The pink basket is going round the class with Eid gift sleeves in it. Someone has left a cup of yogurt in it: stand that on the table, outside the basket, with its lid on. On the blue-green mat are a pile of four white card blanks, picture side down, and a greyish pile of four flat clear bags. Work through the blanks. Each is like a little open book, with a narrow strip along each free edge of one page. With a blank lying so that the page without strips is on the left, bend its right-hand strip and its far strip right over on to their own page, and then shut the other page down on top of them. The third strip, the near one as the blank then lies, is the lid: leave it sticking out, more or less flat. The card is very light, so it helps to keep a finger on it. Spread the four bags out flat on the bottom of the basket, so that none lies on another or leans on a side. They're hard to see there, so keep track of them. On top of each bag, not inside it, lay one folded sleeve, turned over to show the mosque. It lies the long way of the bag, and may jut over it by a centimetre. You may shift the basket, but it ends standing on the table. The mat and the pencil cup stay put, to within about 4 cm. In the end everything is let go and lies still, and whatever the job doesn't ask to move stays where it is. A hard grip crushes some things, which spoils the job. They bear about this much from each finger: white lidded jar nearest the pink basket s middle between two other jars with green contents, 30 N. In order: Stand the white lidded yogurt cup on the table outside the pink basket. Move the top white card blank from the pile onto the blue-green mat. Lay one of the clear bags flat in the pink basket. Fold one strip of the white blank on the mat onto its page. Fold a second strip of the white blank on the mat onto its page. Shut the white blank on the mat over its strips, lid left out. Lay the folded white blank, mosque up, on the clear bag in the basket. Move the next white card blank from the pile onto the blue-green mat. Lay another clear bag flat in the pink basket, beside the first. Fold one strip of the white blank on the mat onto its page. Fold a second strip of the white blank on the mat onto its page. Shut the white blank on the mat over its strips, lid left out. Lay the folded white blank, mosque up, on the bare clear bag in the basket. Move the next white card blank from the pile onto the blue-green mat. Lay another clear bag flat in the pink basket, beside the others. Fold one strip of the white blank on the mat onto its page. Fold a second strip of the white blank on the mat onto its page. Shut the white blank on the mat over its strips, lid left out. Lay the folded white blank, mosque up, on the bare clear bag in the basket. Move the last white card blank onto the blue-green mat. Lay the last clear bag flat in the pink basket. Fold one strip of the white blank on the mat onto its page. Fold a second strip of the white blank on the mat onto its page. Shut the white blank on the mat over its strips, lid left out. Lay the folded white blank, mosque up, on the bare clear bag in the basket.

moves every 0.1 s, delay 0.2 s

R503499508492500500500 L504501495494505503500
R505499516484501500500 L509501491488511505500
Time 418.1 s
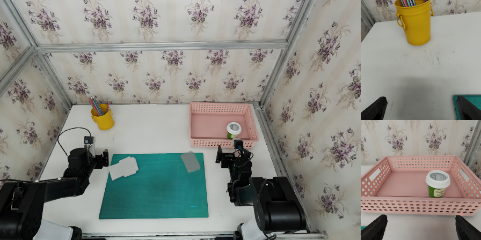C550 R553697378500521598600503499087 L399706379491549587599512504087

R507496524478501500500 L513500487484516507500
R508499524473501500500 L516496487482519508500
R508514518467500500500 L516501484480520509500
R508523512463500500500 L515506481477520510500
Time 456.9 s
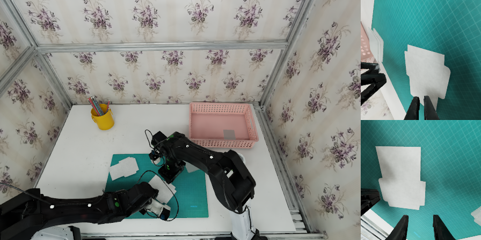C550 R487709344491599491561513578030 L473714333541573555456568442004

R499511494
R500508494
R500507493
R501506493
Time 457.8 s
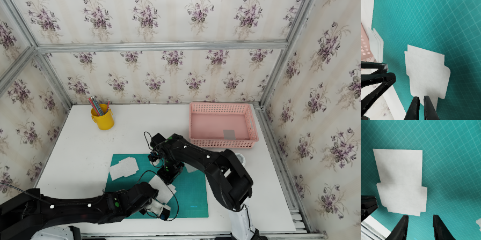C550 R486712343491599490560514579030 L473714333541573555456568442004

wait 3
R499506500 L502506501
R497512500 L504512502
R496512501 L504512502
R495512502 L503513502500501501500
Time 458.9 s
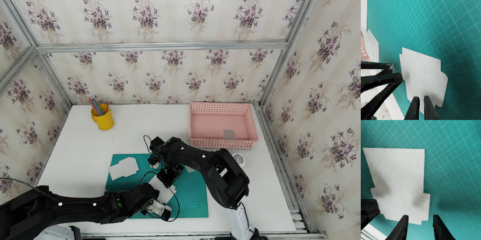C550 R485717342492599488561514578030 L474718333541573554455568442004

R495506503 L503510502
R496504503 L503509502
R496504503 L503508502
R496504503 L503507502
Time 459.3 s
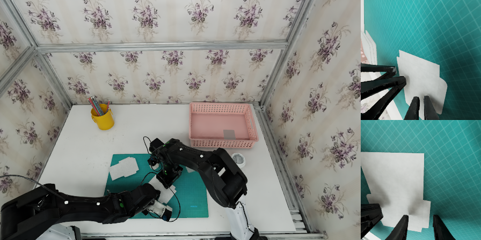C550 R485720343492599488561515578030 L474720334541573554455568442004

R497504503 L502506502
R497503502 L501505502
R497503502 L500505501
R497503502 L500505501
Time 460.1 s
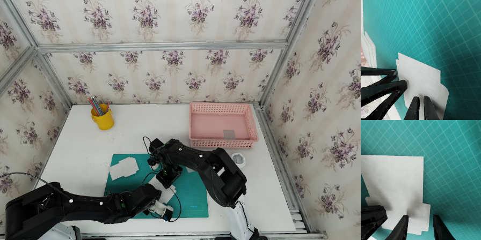C550 R484720343492599488562514577030 L475721334542573555455569443004

R498502502 L498505500
R498502501 L498505499
R498502501 L498504499
R495502497 L498504499
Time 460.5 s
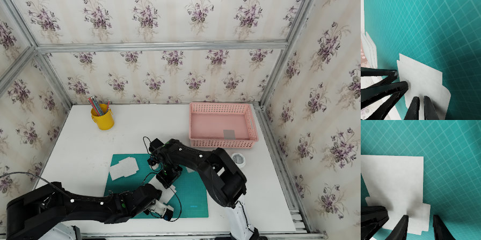C550 R484720343492599488562514577030 L476721335542572555455569443004

R491501493 L498504499
R488501489 L497504499
R484500486 L498504499
R484497485 L498504499
R486494487498499503500 L498504499
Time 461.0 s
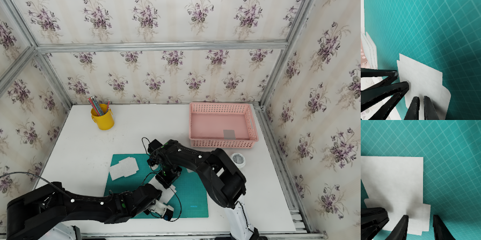C550 R484721343494599490562511577030 L476721335542572555455569443004

R486491486496499504500 L497504499
R484488486496499505500 L498504499
R484486486496498505500 L498504499
R485484486496498505500 L498504499
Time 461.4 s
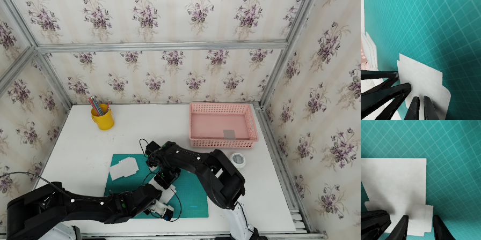C550 R483721342496600493563508577030 L476721335542572555455569443004

R484483486495498505495 L497504499
R484481486495498506495 L497504499
R484480485495498506495 L497504499
R483480484495498507500 L498504499
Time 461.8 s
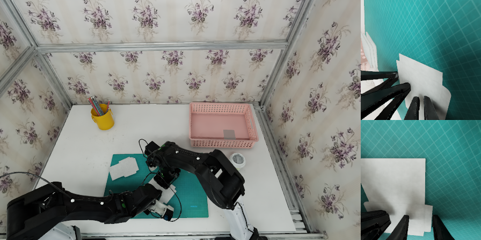C550 R484720343498600494563506577028 L476721335542572555456569443004

R483479484495498507500 L497504499
R483479484495498507500 L497504499
R484478485496498507495 L497504499
R487479488496498506495 L497504499
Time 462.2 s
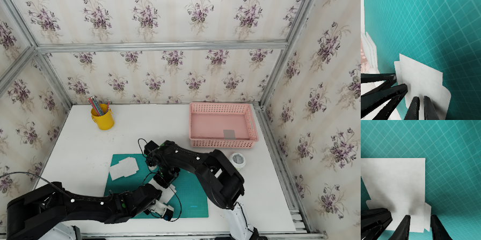C550 R483719342498600493563507577025 L476721335542572555455569443004

R498482500499500504512 L498504499
R506485509500501503514 L498504499
R509487512501501502508 L497504499
R508491510 L497504499
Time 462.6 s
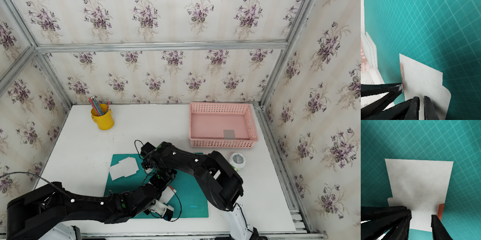C550 R479718338494599489561513578030 L476721335542572555455569443004

R505494507 L498504499
R503497504 L497504499
R503497503 L497504499
R504499502 L497504499
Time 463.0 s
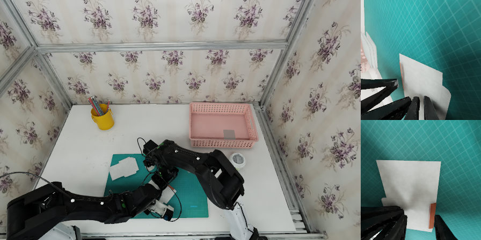C550 R480718341493599489562513577034 L476721335542572555455569443004

R504501501 L498504499
R504501501 L497504499
R503500501 L497504499
R503499501 L497504499
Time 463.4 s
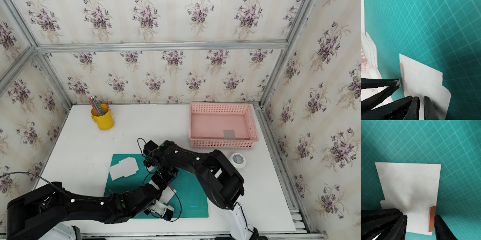C550 R480719341492599489562513577034 L476721335542572555455569444004

R503499500 L497504499
R504498500 L497504499
R504498500 L497504499
R505497500 L497504499
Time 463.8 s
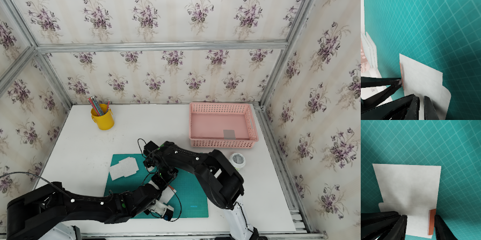C550 R480720341492599490562513577034 L476721335542572555455569444004

R504497500 L497504499
R504497500 L497504499
R504497500 L497504499
R504497500 L498504499
R503497500 L497504499
R503497500 L497504499
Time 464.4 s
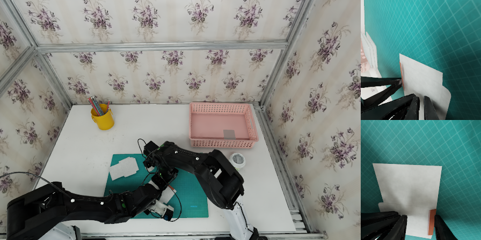C550 R480720341492599490561513578034 L476721335542572555455569444004

R503498499 L497504499
R503498500 L497504499
R503498500 L497504499
R503498499 L497504499
R503498500 L497504499
R502498499 L497504499
R500498500 L497504499
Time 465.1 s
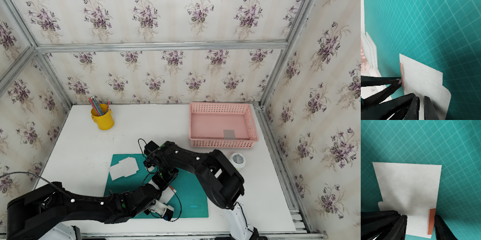C550 R481720341492599489561514578034 L476721335542572555456570444004

R498498501 L497504499
R497498502 L497504499
R495498503 L497504499
R495498503 L497504499
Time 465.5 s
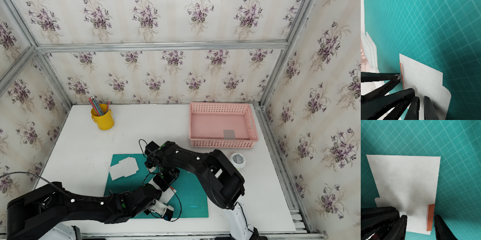C550 R482720340494599488562513578034 L476721335542572555456570444004

R495498503 L497504499
R495498503 L497504499
R495498503 L497504499
R496498502 L497504499
R497498502 L497504499
R498498502 L497504499
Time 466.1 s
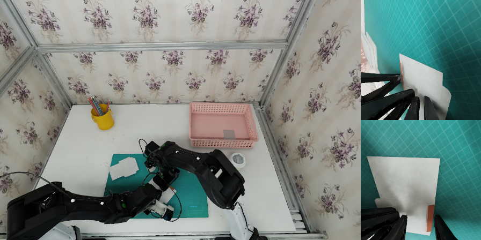C550 R482720340494599489562513578034 L476721335542572555456570444004

R498498501 L497504499
L497504499
L497504499
L497504499
L497504499
L497504499
L497504499
L497504499
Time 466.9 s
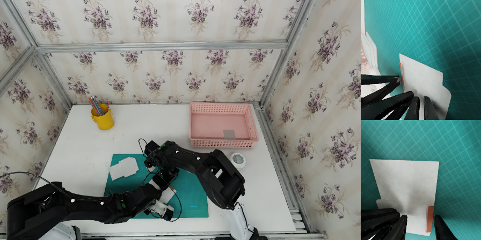C550 R481720341493599490561513578034 L476721335542572555456570444004

L497504499
R501499500 L497504499
L497504499
L497504499
L497504499
L497504499
L497504499
L497504499
L497504499
L497504499
L497504499
R500500499500500500492 L497504499
R500500499500500500492 L497504499
R500500500500500500487 L497504499
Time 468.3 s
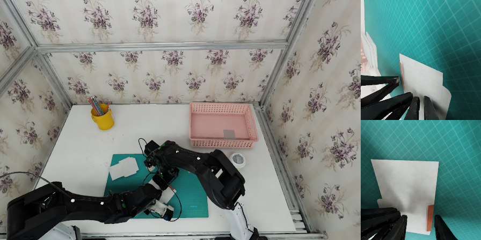C550 R481719341493599490562513578032 L476721335542572555456570444004

R500501500500500500491 L497504499
R500501500500500500495 L497504499
L497504499
L497504499
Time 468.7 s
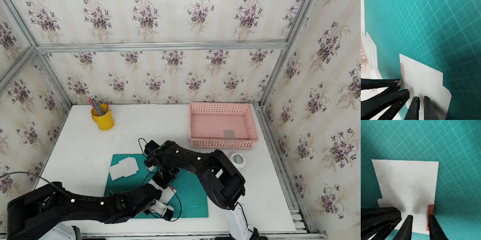C550 R481719341492599490562513578019 L476721335542572555456570444004

L497504499
R500501500500500500492 L497504499
R500501500500500500492 L497504499
R500501500500500500490 L497504499
R500501500500500500494 L497504499
L497504499
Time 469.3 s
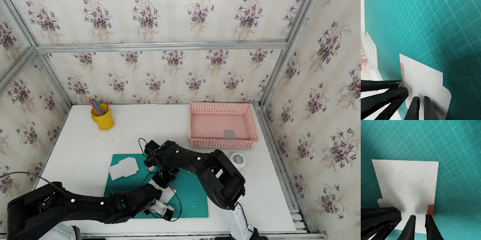C550 R481719341492599490562513578009 L476721335542572555456570444004

L497504498
L497504499
L497504499
L497504499
L497504498
R502489502500502500500 L497504498
R504478504499504500500 L497504499
R505468505499506500500 L497504499
R505462507500508501500 L497504499
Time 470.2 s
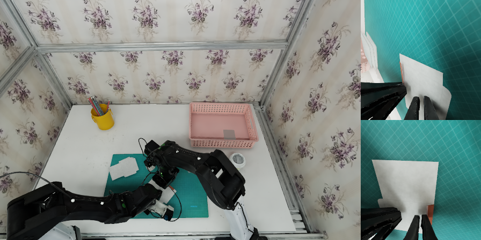C550 R481719341493599490562513578001 L476721335542572555456570444004

R507469502500514501506 L497504498
R509480497498519500506 L497504499
R509492493497524499507 L497504499
R509500491497527499505 L497504499
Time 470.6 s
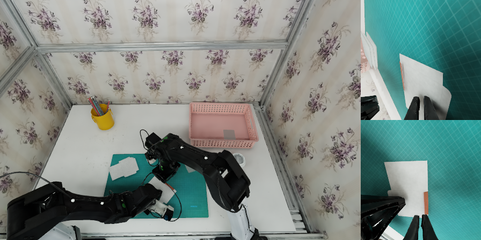C550 R481709344489599492568513572003 L476721335542572555456570444004

R509505490497529499506 L497504499
R506505493498530501500 L497504498
R503503496500530502507 L497504499
R502502496500530502505 L497504498
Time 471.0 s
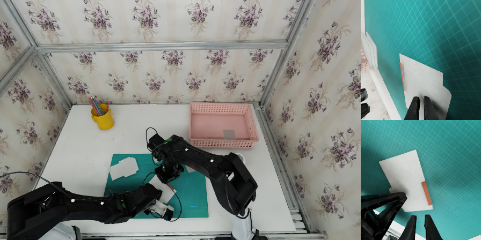C550 R484708341488599493583514553010 L476721335542572555456570444004

R501502497501530502507 L497504499
R501503497501530502505 L497504499
R501504496501530502507 L497504499
R501504496501529501505 L497504498
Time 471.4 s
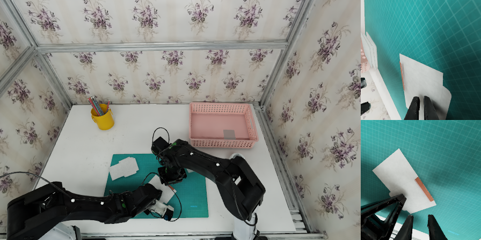C550 R486709339485599496595516527019 L476721335542572555456570444004

R501504496501529501507 L497504498
R502504498501530501505 L497504499
R503504498502530501507 L497504499
R504504498502530500505 L497504499
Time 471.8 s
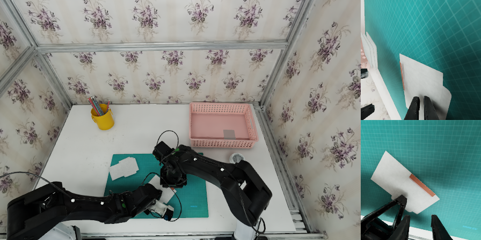C550 R486709336482598499598518501027 L476721335542572555456570444004

R504504498502530500507 L497504499
R504504498502530500500 L497504498
R505504499502531500506 L497504499
R505504499502531500500 L497504498
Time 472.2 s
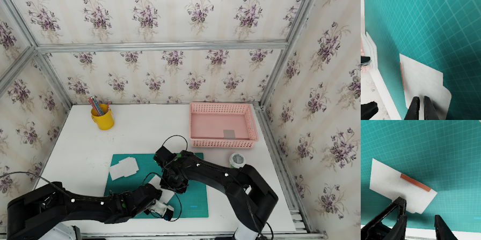C550 R487710334481598504595519474035 L476721335542572555456570444004

R504507500502528500506 L497504498
R503510502502525500500 L497504499
R501515504503518499500 L497504498
R499517506503511498500 L497504498
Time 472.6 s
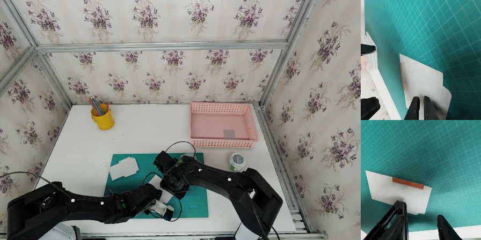C550 R488711332482598508584520449042 L476721335542572555456570444004

R498517507503506498500 L497504499
R500517507502504497500 L497504499
R501519505501502496500 L497504498
R502520504501501496500 L497504498
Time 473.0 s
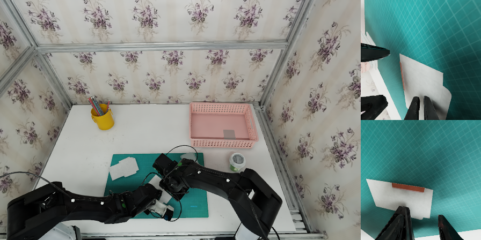C550 R486713333481597511577522441043 L476721335542572555456570444004

R503520504501501496500 L497504498
R504519503501501495500 L497504499
R503518503501501495500 L497504498
R503518503501501495500 L497504498
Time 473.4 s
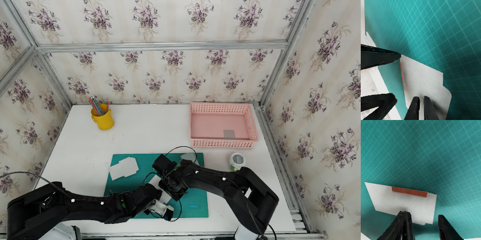C550 R485716334480597512577523440043 L476721335542572555456570444004

R504516502501501495500 L497504498
R505514502501501496500 L497504498
R505513501501501495500 L497504498
R506513500500501495500 L497504499
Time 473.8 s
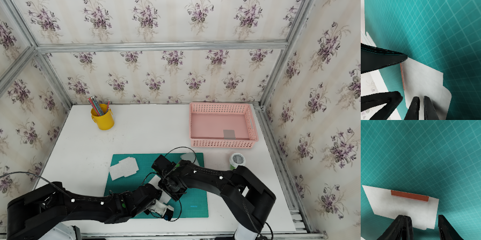C550 R485717334480597512577523440043 L476721335542572555456570444004

R506512501500501495500 L497504498
R506512501500500495500 L497504498
R505511500500500496500 L497504498
R504506500 L497504498
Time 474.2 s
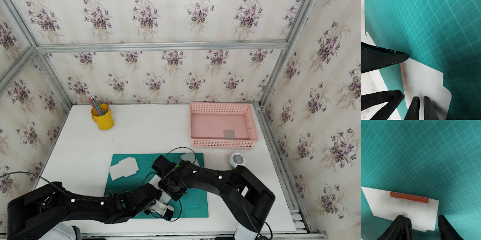C550 R485718334481598512577522440043 L476721335542572555456570444004

R502503500 L497504498
R502502500 L497504498
R502502500 L497504498
R498502503 L497504499
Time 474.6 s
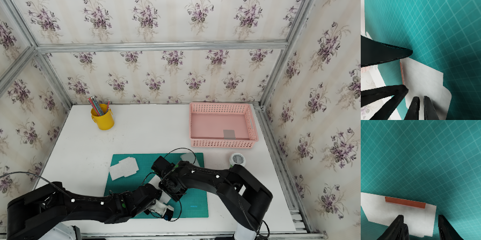C550 R486720334483598512577521439043 L476721335542572555456570444004

R494501505 L497504498
R491501508 L497504498
R487500511 L497504498
R486497511 L497504498
R486494512503501502500 L497504498
R486491511503500503500 L497504498
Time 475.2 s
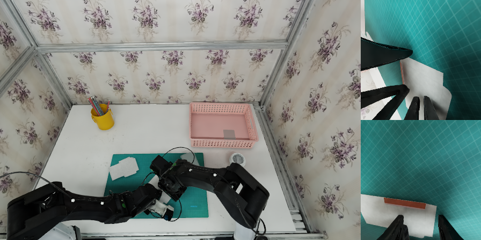C550 R485720335487599510578517439044 L476721335542572555456570444004

R486488512503500504500 L497504498
R486486512503500504495 L497504498
R486485511503500504495 L497504498
R486484512503500504494 L497504498
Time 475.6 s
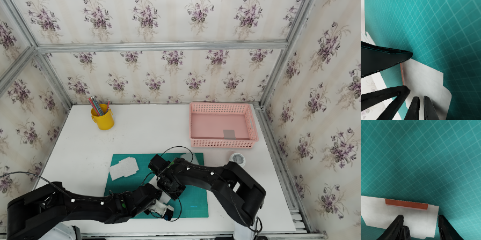C550 R485720335489599509578514439043 L476721335542572555456570444004

R485484512503500504494 L497504498
R485485512503500504494 L497504498
R485486511503500504494 L497504498
R490488508501500502494 L497504498
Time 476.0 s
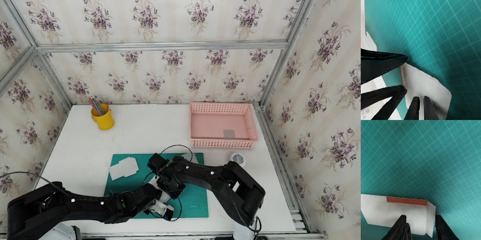C550 R485718335490599508578513439035 L476721335542572555456570444004

R494490505500500500494 L497504498
R497491502499500499494 L497504498
R499492501498500498494 L497504498
R502495499496500495538 L497504498
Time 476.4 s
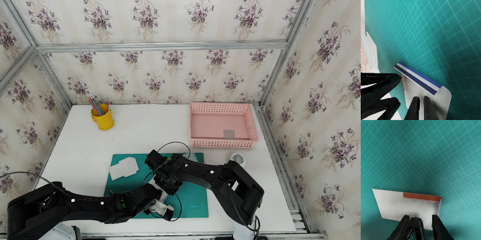C550 R482716338487599511577517439027 L476721335542572555456570444004

R504499497494500492540 L497504498
R504503497494500492522 L497504498
R504506497494500493500 L497504498
R503506497495500495500 L497504498
